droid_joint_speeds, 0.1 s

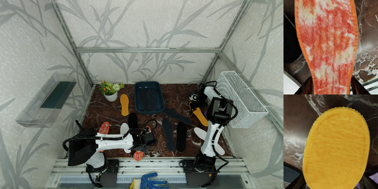R joints -13 130 106 -70 2 -30, 404 -402 45, -9 -1 -100, 29 -96 -1, 78. L joints -70 85 46 -39 -11 -48, 116 56 51, 22 -12 -97, -37 -93 3, 57. Camera -119 57 878, 64 0 -77, 0 -100 0

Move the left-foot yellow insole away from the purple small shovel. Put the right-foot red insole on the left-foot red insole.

[0.28, -0.41, -0.42, 0.00, -0.01, 0.35, 0.31, 0.19, -0.39, -0.12, -0.24, -0.03, 0.07, 0.56]
